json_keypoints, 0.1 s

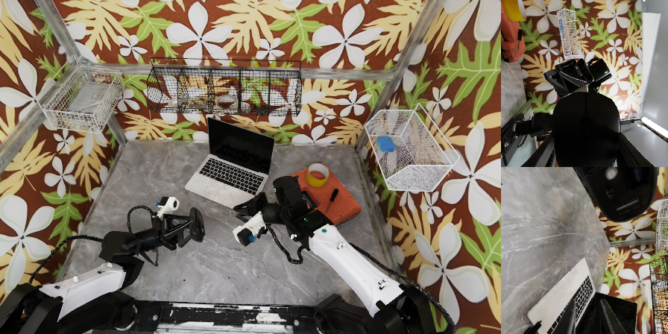R 252 -33 231, 24 86 -45, 45 31 84, 23. L 196 89 258, 27 -94 22, -5 22 97, 56. Camera -88 -75 888, 61 1 -79, 3 -100 0
{"right": {"points": [223.1, -135.8, 285.5, 242.7, -39.5, 213.3, 262.0, -26.0, 249.5]}, "left": {"points": [164.5, 201.5, 231.3, 194.7, 97.2, 295.1, 198.3, 80.6, 220.8]}}

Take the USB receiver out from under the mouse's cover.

{"right": {"points": [195.2, -141.6, 299.6, 216.6, -34.2, 247.2, 222.7, -24.5, 283.0]}, "left": {"points": [164.6, 201.4, 231.3, 194.9, 96.0, 290.1, 198.1, 81.7, 225.9]}}
